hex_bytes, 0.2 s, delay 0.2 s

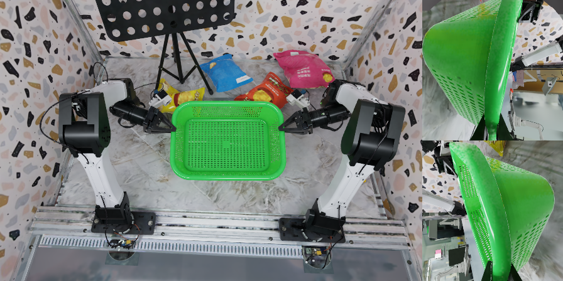R 238 709 430, -91 41 -9, 38 90 23, 12. L -132 708 427, 92 31 -25, 25 -94 -25, 11. Camera 851, 0 88 48, 100 0 0

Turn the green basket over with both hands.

800800800800800800F19800800800800800800F16
